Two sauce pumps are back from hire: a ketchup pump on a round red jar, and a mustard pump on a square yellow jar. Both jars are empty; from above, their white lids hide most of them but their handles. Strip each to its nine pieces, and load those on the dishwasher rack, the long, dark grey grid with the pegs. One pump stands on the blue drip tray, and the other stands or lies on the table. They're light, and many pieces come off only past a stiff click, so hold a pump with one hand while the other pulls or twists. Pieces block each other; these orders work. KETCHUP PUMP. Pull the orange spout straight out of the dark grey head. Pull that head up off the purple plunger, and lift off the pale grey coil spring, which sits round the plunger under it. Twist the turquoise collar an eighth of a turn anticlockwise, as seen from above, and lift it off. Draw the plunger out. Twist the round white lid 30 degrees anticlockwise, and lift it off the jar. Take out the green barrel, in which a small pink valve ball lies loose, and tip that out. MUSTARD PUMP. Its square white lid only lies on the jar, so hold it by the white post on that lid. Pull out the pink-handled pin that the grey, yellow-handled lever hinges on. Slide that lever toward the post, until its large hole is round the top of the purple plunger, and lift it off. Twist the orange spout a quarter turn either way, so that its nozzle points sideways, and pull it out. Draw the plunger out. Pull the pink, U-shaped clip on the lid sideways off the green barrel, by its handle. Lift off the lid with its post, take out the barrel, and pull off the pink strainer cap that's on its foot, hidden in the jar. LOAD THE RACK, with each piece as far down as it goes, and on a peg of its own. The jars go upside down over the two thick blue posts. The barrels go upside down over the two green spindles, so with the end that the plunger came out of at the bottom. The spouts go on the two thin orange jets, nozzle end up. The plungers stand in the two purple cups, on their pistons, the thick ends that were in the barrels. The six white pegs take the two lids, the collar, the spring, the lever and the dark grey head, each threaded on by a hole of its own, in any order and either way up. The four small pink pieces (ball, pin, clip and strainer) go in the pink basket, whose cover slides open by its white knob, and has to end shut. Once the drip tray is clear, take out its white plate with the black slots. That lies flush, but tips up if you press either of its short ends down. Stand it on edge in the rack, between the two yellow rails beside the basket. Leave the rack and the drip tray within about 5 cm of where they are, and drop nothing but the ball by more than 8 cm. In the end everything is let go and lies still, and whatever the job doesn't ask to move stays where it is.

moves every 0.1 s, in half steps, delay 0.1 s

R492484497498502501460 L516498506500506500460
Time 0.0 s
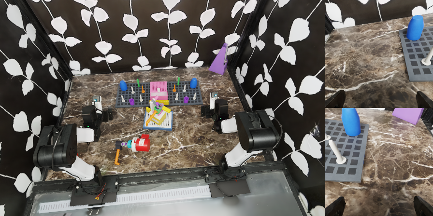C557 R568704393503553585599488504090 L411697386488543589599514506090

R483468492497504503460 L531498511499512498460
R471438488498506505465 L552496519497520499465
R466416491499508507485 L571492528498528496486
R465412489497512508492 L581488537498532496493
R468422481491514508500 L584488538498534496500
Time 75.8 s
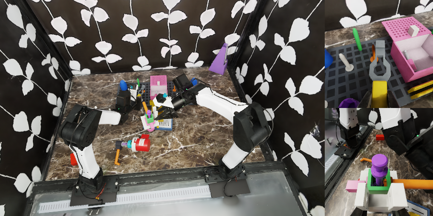C557 R488666352415543470467500594031 L462698404527547584595497470018

L498506496
L499506498
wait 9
L499502498
L498504496
L498504494
L496506491498502501490
L495506489
L494508487496504502490
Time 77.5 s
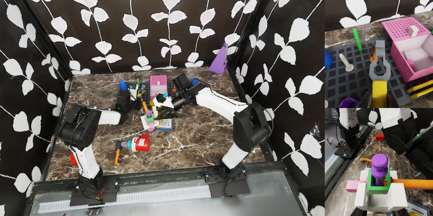C557 R488666352415543470467500594031 L462698404527548583595497470018

L494504487
L495502489
L498500490
L497500493
L497500493
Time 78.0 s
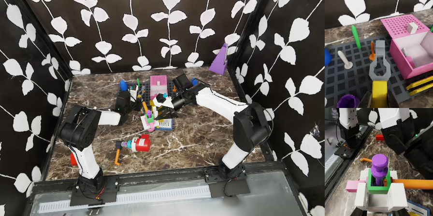C557 R488666352415543470467500594031 L462699403528549583595496470018

L495500493
L497500493
L498500496
hold
hold
hold
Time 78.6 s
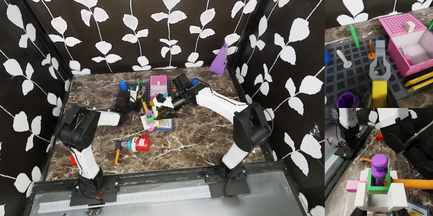C557 R488666352415543470467500594031 L463698402529549582595497468018

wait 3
L496502502
L494502502
L494502502
L496502502
L496502502
hold
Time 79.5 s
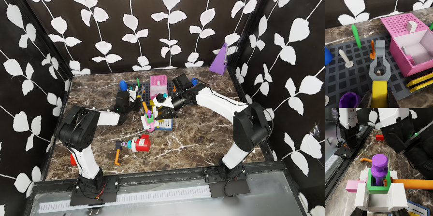C557 R488666352415543470467500594031 L462698402529549582595497468018

hold
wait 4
L500504500
L500506500
L501508502
L499512503
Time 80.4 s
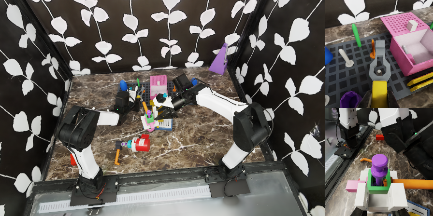C557 R488666352415543470467500594031 L461699402529550582595497468018

L500516504
L499522503
L502528504
L501532502
L502532504
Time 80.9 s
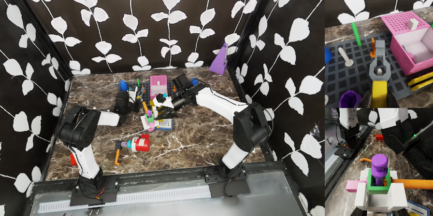C557 R488666352415543470467500594031 L461700402529549582595497468018

L502530504
L502528504
L501524502
L501524502
L502524504
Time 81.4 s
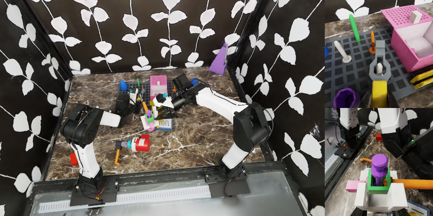C557 R488666352415543470467500594031 L461704402529550582595497468018

L502528504
L502530504
L501532502
L501530502
L501526502
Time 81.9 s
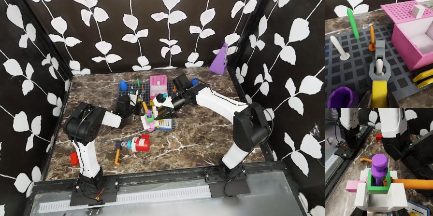C557 R488666352415543470467500594031 L461707402529549582595497468018

L501526502
L502526504
L501528502
L501524502
L500516500
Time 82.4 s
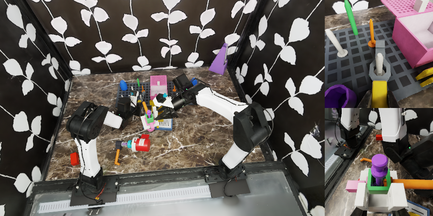C557 R488666352415543470467500594031 L461710402529549582595497468018

L501512502
L501512502
L500512500
L500514500
L500512500
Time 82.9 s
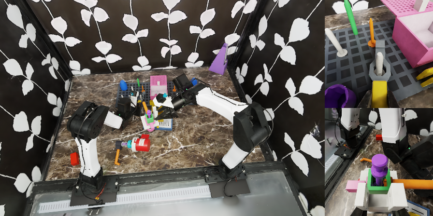C557 R488666352415543470467500594031 L461711402529549582595497468018

L500510500
hold
hold
hold
hold
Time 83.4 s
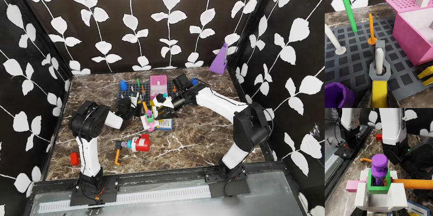C557 R488666352415543470467500594031 L461712402529549582595497468018

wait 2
R505500502506500498490 L500500500500498500514
R510502502512502497490 L500500500500498500511
R519502503527502493490 L500500500500498500510
R525502502540502487490
R531506502549504483490 L496494491
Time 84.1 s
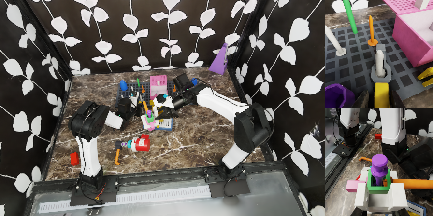C557 R489665352415545474467494594031 L461712402529549582595497468029

R537516504552504480490 L493484483
R538526503551506478490 L489464465
R538532503551504476490 L486438452499500498500
R537532506552506475490 L497424447498510494500
R537528510554506474490 L509422450496518491500
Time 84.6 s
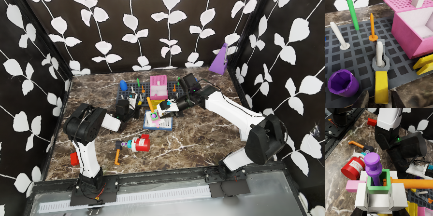C557 R495663352418557492468467589031 L460708397529549582595497468029

R536524513557506475490 L524440450490530487507
R536520517558506477490 L535458444483540486507
R535520522560506478490 L544466440478548483500
R534520524560508478490 L551462437478552483500
R533532527561508480490 L556452437481554480500
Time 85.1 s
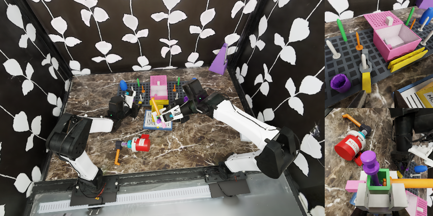C557 R501665351425566512464445575031 L464696389547548574587487453035

R532540530563508479490 L557442441484554478500
R531550532564508481490 L557436441484554478500
R528550536564510481490 L556436439484554478500
R522534536555510487490 L556434437484556478500
R515518539549510492490 L552432434485556476500
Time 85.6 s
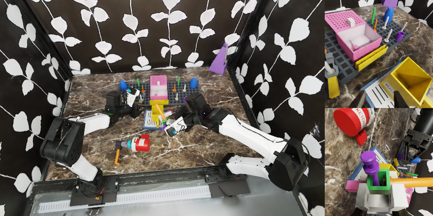C557 R507675351433568532456430557031 L473687381572547551567471432035

R508498538538508497490 L551432432485556476500
R503490533528506499490 L548430429485554476500
R500488526520506500490 L548432429483554477500
R501492522516506502490 L544436431484552478500
R502494519513506501490 L536450441486542482500
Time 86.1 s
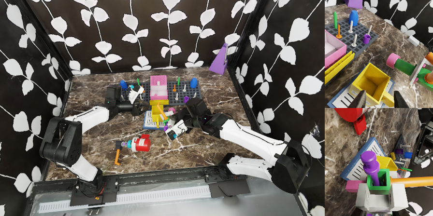C557 R509677353435565541455425548031 L481676373589538525541459418035

R502494519513506501490 L533464445485538485500
R502496514511506500490 L530474448484534487500
R500498511509504501490 L528474453486532488500
R500498504 L523472457489528490500
L520472461489524490500
